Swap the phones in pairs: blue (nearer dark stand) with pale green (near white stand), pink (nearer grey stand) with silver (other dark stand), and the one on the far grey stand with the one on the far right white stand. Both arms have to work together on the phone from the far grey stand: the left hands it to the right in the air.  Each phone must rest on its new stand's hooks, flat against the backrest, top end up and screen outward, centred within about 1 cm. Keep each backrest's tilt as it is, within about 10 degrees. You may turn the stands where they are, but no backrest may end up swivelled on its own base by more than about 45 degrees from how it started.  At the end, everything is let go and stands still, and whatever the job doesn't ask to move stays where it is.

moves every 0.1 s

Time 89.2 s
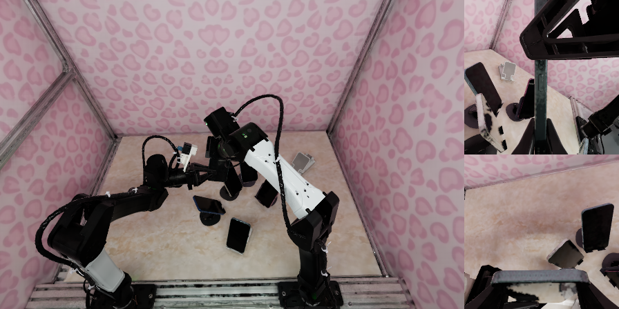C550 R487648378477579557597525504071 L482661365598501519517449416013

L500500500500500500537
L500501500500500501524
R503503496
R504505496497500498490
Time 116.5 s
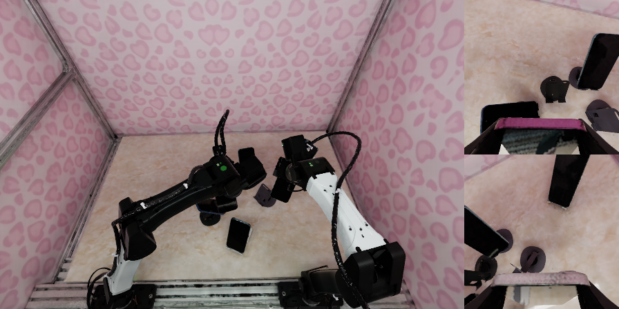C550 R549668368509583556591516462071 L487665359481576562596500529072

R521508486497506505490 L513509505
R514507487497504504490 L512509504
R510505489498503504490 L509506503
R507505490498502504490 L506502503
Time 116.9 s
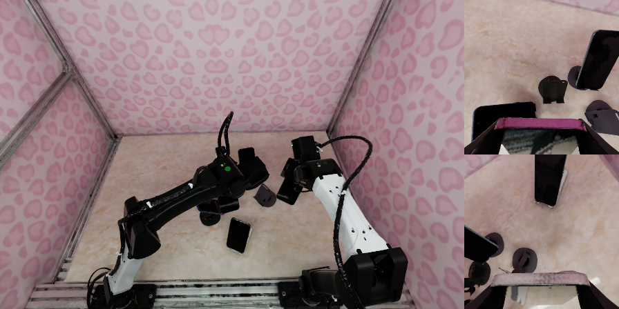C550 R555669366511584553588516456071 L489668360480576562596501529072

R507505490499502504490 L505500503
R507505490499502504490 L504500502
R506505490499501504490 L505501502
R506505490499501504490 L503502501
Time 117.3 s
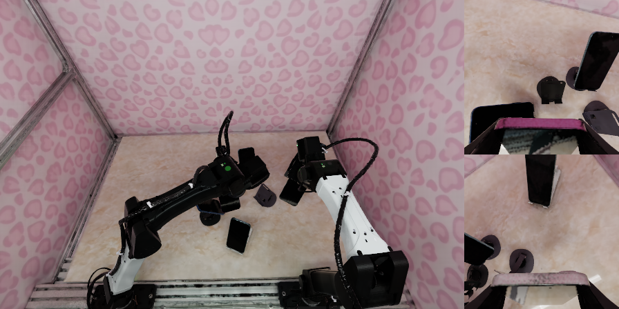C550 R559670365512585552586517453071 L490667361481576562596500529072

R504505491499501503490 L502502501
R501505492499500503490
R498504493499499503490
R498504493499499503490
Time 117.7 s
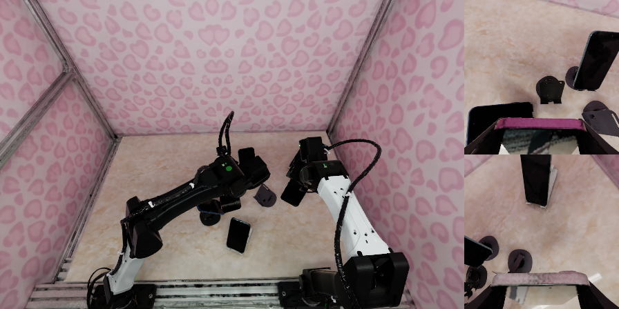C550 R560670364512585551586517451071 L490668361481576562596500529072

R498504493499499503490
R498504494
R498503495
R498502497
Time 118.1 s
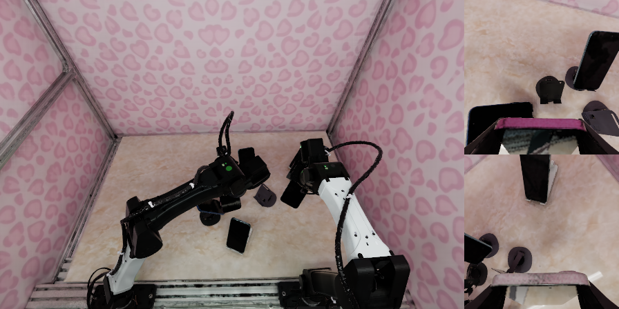C550 R560671363510585551585519452071 L490668361481576562596500529072

R499501499
hold
hold
hold
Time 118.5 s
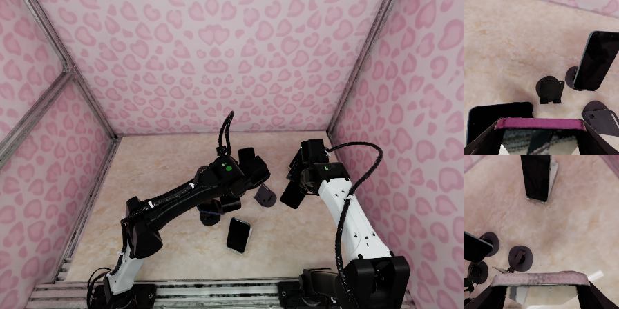C550 R559671362509586551585519452071 L490668361481576562596500529072

hold
L498500508502499501490
L497500516505497501490
L497499529509495501490
L496498542514494501490
L493497552517493502490
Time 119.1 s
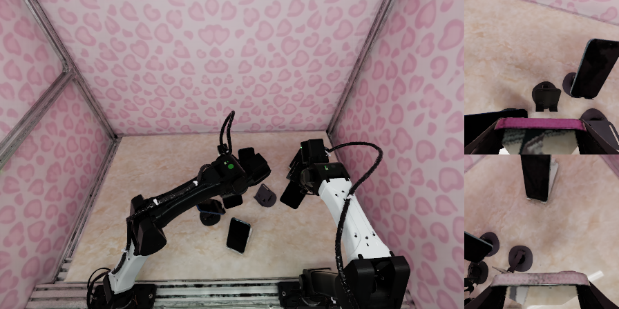C550 R559671362509586551585519452071 L491670367480573565595497532072

L492495556519494504490
L494497549516496505490
L495498541513498505490
L496501531510499505490
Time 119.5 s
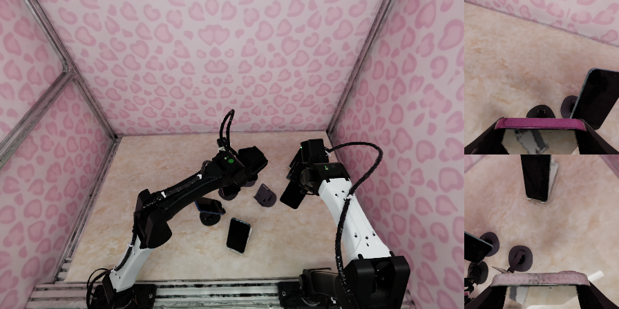C550 R559671362509586551585519452071 L489673380475566571593496536072

L495504525508499505490
L495508518506500504490
L495514512504500504490
L494516508502500504490
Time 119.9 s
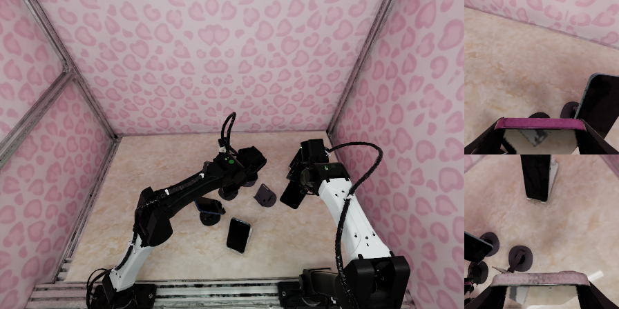C550 R559671362509586551585519452071 L489677383475564572594498535072

L495511506502500502490
L496508505502500500490
L496508504
L496505503501500500490
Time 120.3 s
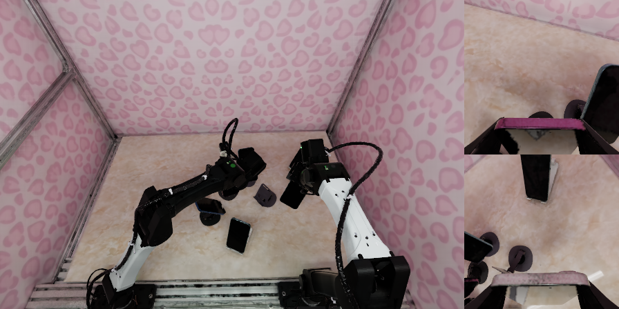C550 R559671362509586551585519452071 L489682383474565572594500534072

L497501503
L498502501501501500490
L498504500
L498505499500501501490
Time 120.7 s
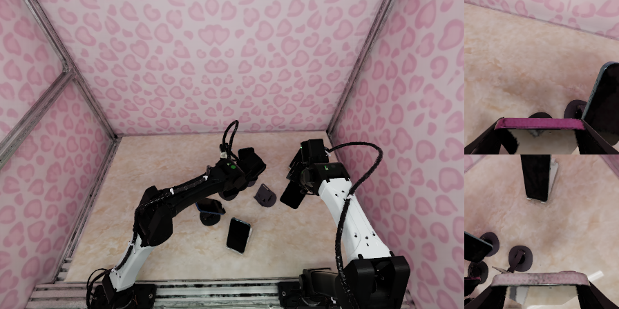C550 R559671362509586551585519452071 L490684384474564572594499534072

L498503498
L497503498
L497503498
L497503497
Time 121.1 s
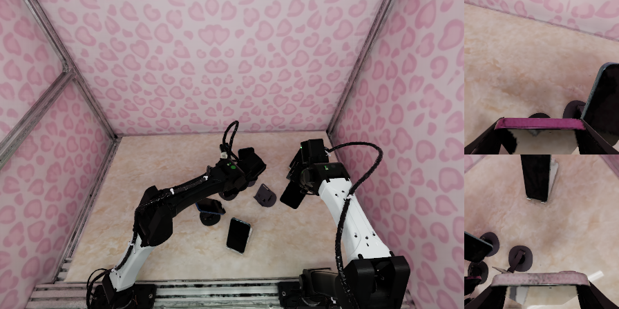C550 R559671362509586551585519452071 L490684384475564573594498534072

L497503497
L497503497
L496502497
L497502497498501502490
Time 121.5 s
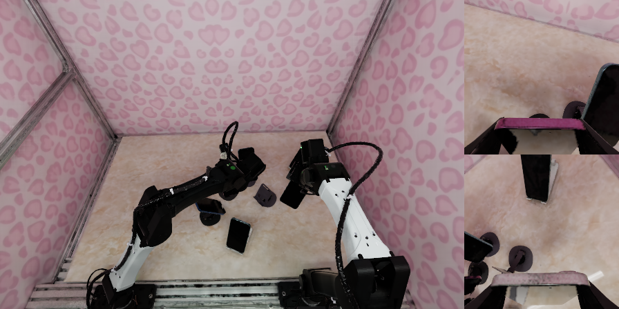C550 R559671363509586551585519452071 L490684384475563573594498534072

L497502497498501502490
L497502497498501502490
L498503497498501502490
L498502498
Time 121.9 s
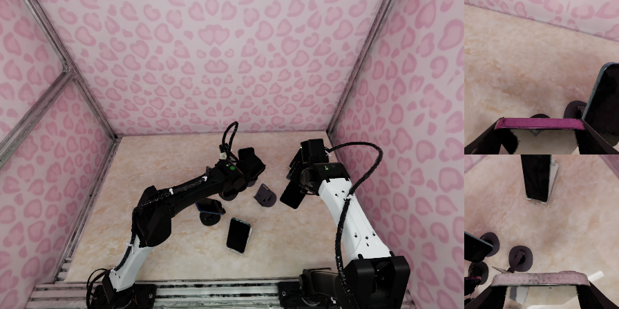C550 R559671363509586551585519452071 L489684384475563573594498534072

L499502498
L499502498
L499502499498500501520
L499501499499500501520
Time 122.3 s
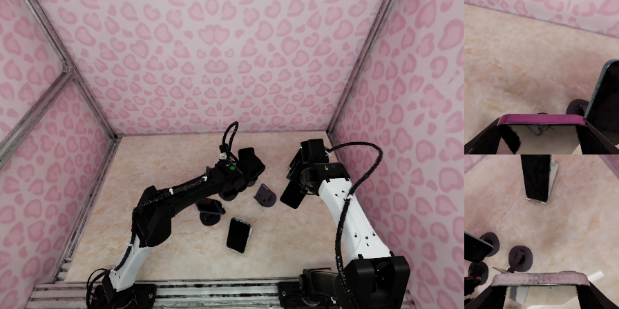C550 R559671363509586551585519452071 L489685383474565572594501533083

L500501500499500500514
L503497504
L503497504503499498500
L503496505503499498500
L505492499503500499500
L507487494502501500500
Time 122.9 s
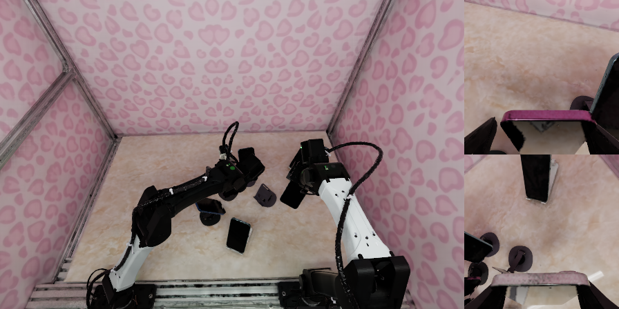C550 R559671363510586551585519452071 L488685382474566571595503533090

L507481489503501501500
L506476487503501501500
L504477482503501502500
L501475482503500501500
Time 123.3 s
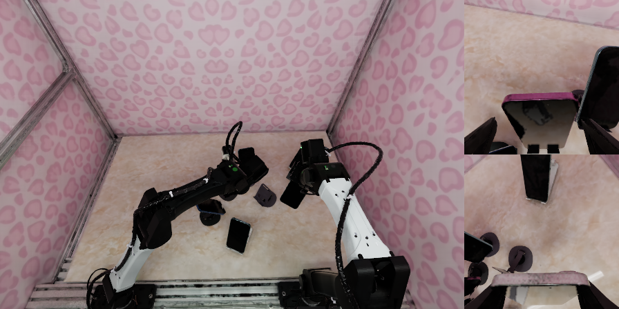C550 R559671363510586551585519452071 L491683378475566571595504530090

L500477476504498494493
L501476470506497487493
R494501500500501499490 L496477461507495481486
R489502500500502498490 L494478458507493478486
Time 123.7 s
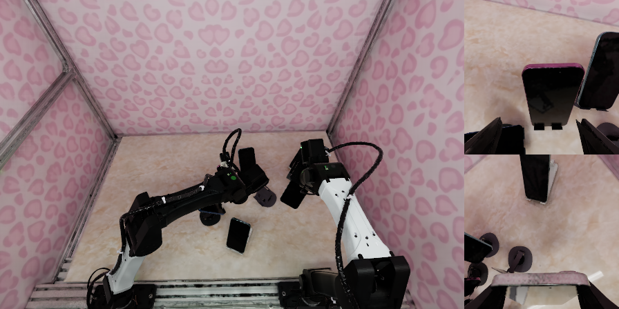C550 R559671363511585551585519451071 L490680367478567571595498531076

R487502500500503498490 L496482464506492478486
R480504500499505498490 L498484465506492477486
R478506501499509497490 L498487463505493477486
R474507501498511496490 L497487458504494478486
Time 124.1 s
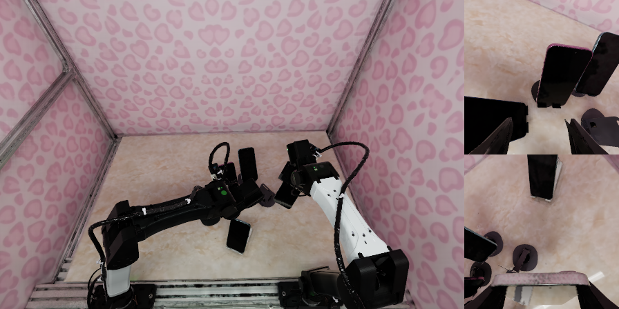C550 R552672363514585551585516450071 L487678355486567573592481535054

R470507500498515494490 L498487459504494478487
R467503500499518493490 L498490462504494478492
R466501501500520492490 L496495464504494480500
R470501499500521492490 L491500471504494482500
